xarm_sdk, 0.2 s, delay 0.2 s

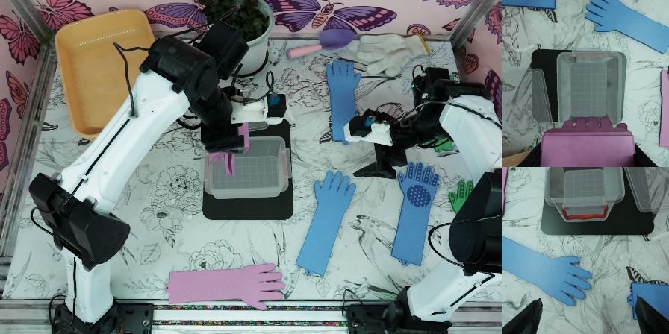R 339 -226 127, -2 64 -76, 100 3 0, 91. L 334 28 213, 1 -33 -94, -100 -5 1, 63. Camera 5 5 864, 38 0 -93, 0 -100 1
right.set_servo_cartesian([338.8, -226.3, 126.6, 179.8, -40.1, 92.0])
right.set_gripper_position(842)
left.set_servo_cartesian([333.7, 28.5, 212.8, 179.3, -19.5, -87.0])
left.set_gripper_position(590)

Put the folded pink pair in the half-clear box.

right.set_servo_cartesian([338.9, -226.3, 126.7, 179.8, -40.2, 92.0])
right.set_gripper_position(850)
left.set_servo_cartesian([339.4, 23.9, 149.9, 179.5, -6.3, -87.2])
left.set_gripper_position(469)
